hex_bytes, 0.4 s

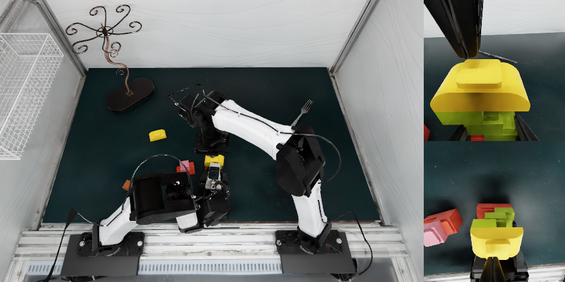R -6 734 372, 1 100 -1, 99 -2 -10, 0. L 5 820 357, 11 14 98, 99 2 -12, 46. Camera 861, -1 87 50, 100 1 0

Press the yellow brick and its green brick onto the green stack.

7FE827848808806800FFF8008008008008008008E0
